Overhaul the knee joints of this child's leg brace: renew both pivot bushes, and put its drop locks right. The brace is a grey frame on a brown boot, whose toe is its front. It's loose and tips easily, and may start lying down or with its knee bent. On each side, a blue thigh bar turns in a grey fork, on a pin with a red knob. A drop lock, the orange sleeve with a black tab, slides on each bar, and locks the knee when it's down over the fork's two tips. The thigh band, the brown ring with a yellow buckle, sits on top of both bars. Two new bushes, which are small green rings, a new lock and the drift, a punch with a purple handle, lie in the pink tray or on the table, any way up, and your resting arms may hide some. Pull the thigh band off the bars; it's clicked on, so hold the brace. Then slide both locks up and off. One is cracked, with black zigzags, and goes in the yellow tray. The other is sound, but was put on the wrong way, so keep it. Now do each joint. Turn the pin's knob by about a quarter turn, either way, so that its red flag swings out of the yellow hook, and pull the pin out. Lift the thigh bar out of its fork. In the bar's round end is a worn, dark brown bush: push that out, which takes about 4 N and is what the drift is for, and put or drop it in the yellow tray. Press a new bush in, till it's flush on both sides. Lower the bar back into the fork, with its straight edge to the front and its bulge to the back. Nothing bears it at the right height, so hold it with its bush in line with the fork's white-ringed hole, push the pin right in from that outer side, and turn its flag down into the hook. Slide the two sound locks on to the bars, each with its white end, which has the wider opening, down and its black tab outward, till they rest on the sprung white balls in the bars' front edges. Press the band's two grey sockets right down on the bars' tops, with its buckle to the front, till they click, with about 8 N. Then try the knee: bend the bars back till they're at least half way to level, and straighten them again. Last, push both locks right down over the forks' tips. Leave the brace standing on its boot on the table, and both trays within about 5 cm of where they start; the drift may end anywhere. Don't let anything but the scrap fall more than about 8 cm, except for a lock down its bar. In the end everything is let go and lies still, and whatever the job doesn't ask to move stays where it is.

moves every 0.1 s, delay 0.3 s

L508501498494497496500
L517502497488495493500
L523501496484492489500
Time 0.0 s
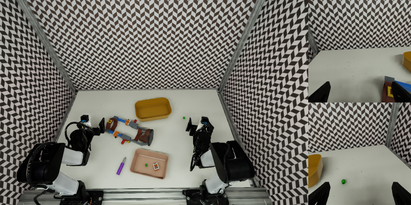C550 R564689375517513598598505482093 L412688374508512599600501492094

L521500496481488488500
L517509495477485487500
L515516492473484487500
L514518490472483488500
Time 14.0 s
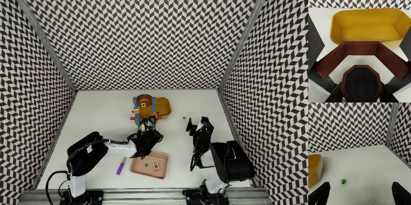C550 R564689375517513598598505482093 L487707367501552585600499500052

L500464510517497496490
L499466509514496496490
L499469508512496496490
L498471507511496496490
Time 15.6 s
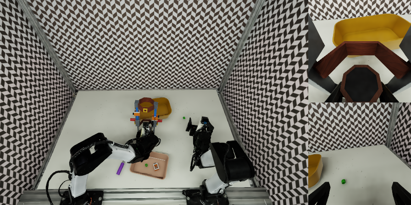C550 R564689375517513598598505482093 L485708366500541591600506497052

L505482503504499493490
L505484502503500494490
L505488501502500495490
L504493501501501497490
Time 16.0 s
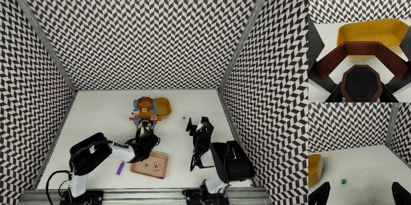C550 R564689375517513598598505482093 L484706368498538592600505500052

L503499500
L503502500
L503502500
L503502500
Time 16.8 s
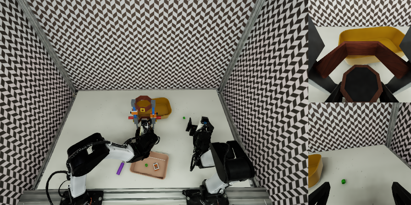C550 R564689375517513598598505482093 L485702368499535594600501501052

L502502500
L502502500
L502502500
L501502500
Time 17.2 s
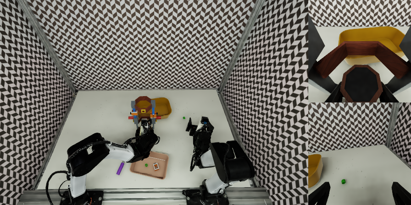C550 R564689375517513598598505482093 L485702368499535594600501501052

hold
hold
hold
R495492497499493498500 L500507501
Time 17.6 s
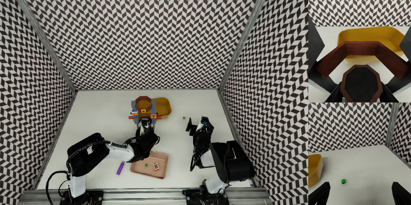C550 R564689375517513598598505482093 L485702368500536593600500500052

R490484493497486497500 L500512502500499500490
R482475490496480495500 L501517503
R475475489494476494500 L501522504501499500490
R466484490489473493500 L500523503
R462487493487472492500 L498520502
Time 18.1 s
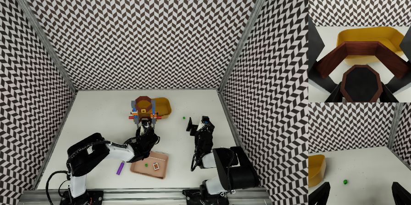C550 R563686374514512598599504486093 L485702368500535593600500500052

R470495495488479494500 L498513502
R469496494488480494500 L497511502
R467494493488479494500 L496512501
R468487494491481495500 L495514501
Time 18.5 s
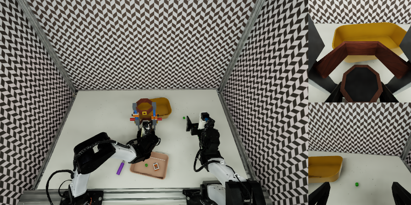C550 R556673371492511599600499508093 L486707369501535594600499500052

R465477494494480496500 L495515500499499503490
R462479492493478495500 L494515499499499503490
R465481492494480496500 L494514499499500504490
R464478492495480496500 L494515499498500504490
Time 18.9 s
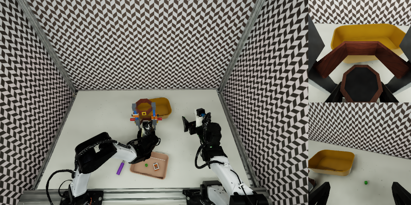C550 R547668370474520594596495527093 L487707369501534594600497500052

R461478491494479495500 L493517498497500505490
R464479492494481495500 L493519498497500506490
R463478493494480495500 L492522496496501507490
R462482492493480495500 L492526495495501508490
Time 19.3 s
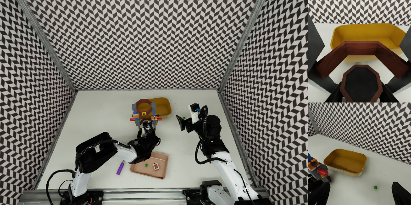C550 R536661369458525587589494545093 L487707369501534594600497500052

R465485493494481496500 L491526495494501508490
R464483492494480496500 L490527494494501509490
R462482492494479495500 L490528494493502509490
R466483492495481496500 L489529493493502510490
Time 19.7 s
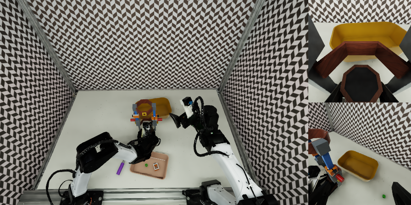C550 R525653369444530578579492560093 L487708369501535594600498499052

R464483492495479496500 L489529493493502510490
R463485491493477495500 L489529493493502510490
R469489492494481496500 L489529493493502510490
R468490490494479496500 L490527494494501509490
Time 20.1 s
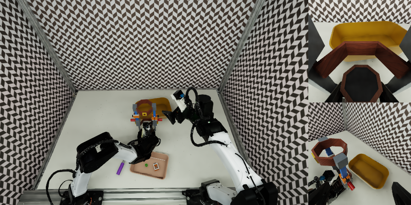C550 R514646369433535566567491573093 L487709369502535594600498499052

R467492488493477495500 L490525495494501508490
R462490492493473495500 L491522495495500507490
R463494491493472495500 L491520496496500506490
R475501487493478496500 L491519496496500506490
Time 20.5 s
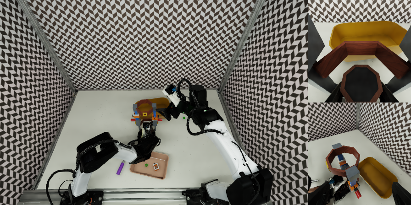C550 R504642370424540552553492584093 L487709369502535594600499499052

R480505485493479496500 L492517497497500505490
R482505485493480496500 L492515497497500505490
R482502488494480497500 L492514498498499504490
R487504486493484498500 L492514498498499504490
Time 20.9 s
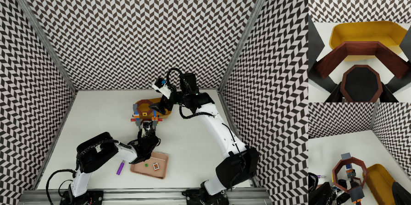C550 R495639372418544535535492593093 L487709369502535594600499499052

R490507484493486498500 L493513498498499504490
R491506485493486499500 L493511499498499503490
R490505488494485499500 L493510499499499503490
R490506489493485499500 L493509499499499503490
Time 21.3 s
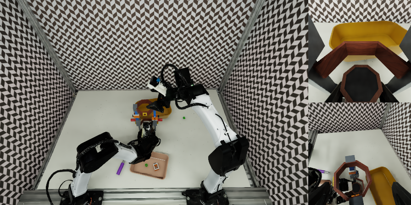C550 R490640372416549521520493598093 L487709369502535594600499499052

R492506486493488499500 L493509499499499503490
R495504484493491500500 L493507500499498502490
R496501483494493501500 L494506500500498501490
R497498485495495502500 L494506500
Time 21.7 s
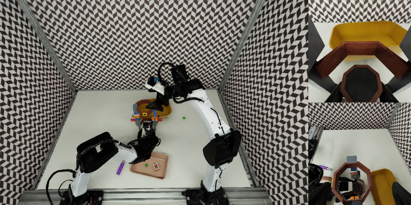C550 R487641373415552512510494599093 L487709369502535594600499499052

R496497487495495502500 L494506500
R496498488495496502500 L494506500
R497498490496496502500 L494506500
R498500494497498501500 L494506500
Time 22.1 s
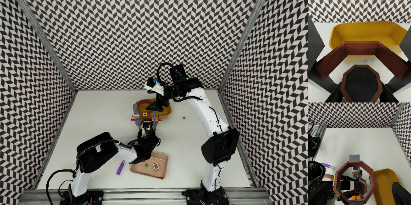C550 R487642372416553508507496600093 L487709369502535594600499499052

R499500497 L494506500
L494506500
L495505499
L495505499499499503490
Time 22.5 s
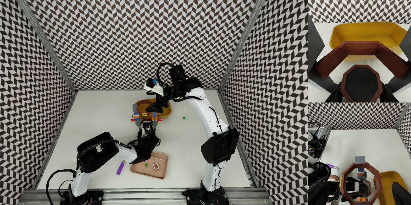C550 R486642369415552504504499600093 L487709369501534594600498499052

L495505499499499503490
L495505499499499503490
L495505499499499503490
L495505499498499503490
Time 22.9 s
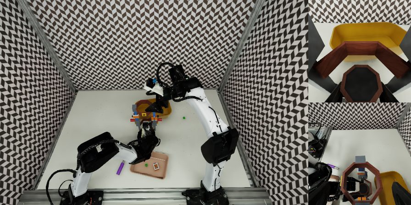C550 R486642368414552503504500600093 L487709369501533594600497499052

L496505499498499503490
L496505499498500503490
L496505499498500503490
L497505499498500503490
L497505499498500503490
L497505499499500503490
L497505499499500503490
L497505499
L497505499
L498505499
L498504499
L498504499
L498504499
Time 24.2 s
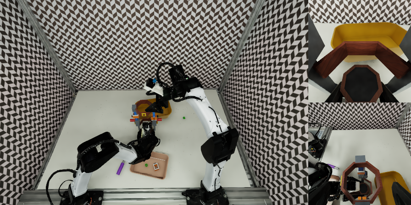C550 R486642368414552503504500600093 L486709370501533594600498500052

L498504499
L498504499
R497509501500497499500 L501504500
R493518501499495499500 L504503501
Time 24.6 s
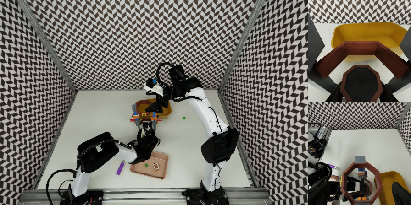C550 R486642369414552503504500600093 L486709370500533594600499500052

R490526500499495499500 L504503501
R490531499499495499500 L505502501
R491530498500497500500 L505502500
R492527499 L505502500
R495517500 L505502500
R498504500503499501500 L505502500
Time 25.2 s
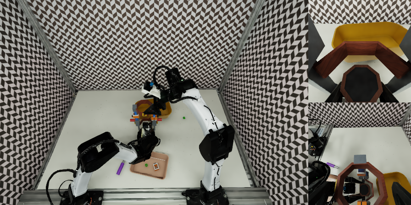C550 R483649369415553499500502600093 L486709370500533594600500501052

R500496500503500501500 L505502500
R501497498 L505502500
R501497498501500501460 L505502500
R502498497501500500460 L505502500
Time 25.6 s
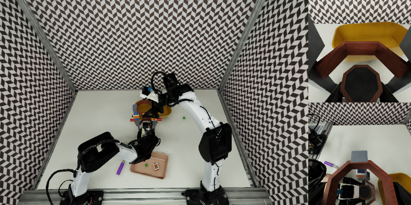C550 R481655369415553498499501600093 L486709370499533594600500501052

R502498497500500500460 L505502500
R502498497500500500460 L505502500
R502498497500500500460 L505502500
R502498497 L505502500
